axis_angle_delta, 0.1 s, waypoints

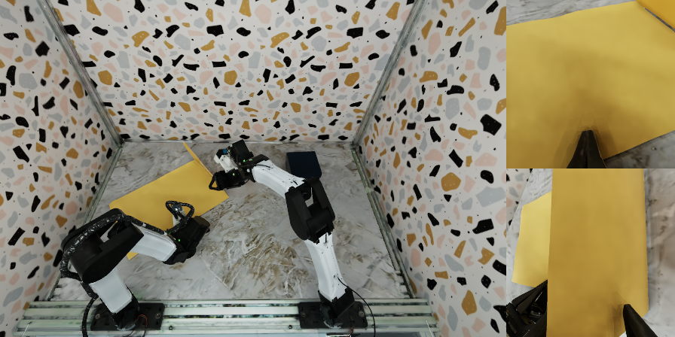R 420 66 97, 15 68 -72, 54 -67 -52, 58. L 309 198 15, 79 31 -53, 36 -93 -1, 0. Camera -145 -44 875, 64 -3 -77, -1 -100 2

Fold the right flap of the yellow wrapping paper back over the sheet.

right position: -1.3 3.2 0.6; rotation: 0.41 -0.85 -0.32 5.5; gripper: 5.9
left position: -0.7 0.6 -1.5; rotation: 0.37 0.91 -0.18 4.5
